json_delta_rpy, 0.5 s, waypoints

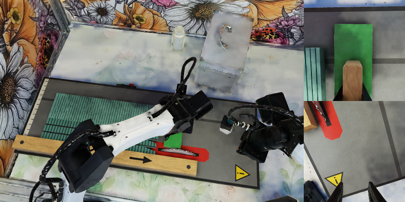R 197 -215 137, 13 25 -96, 89 -45 0, 37. L 293 -19 85, 37 -3 -93, -13 -99 -2, 20. Camera -37 37 896, 45 3 -89, 3 -100 -2

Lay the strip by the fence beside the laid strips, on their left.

{"right": {"position": {"x": 0.1, "y": 0.0, "z": 0.1}, "grip": 0.39}, "left": {"position": {"x": 11.5, "y": 54.2, "z": 66.3}, "rotation": {"roll": -3.3, "pitch": -3.1, "yaw": -0.2}, "grip": 0.00}}
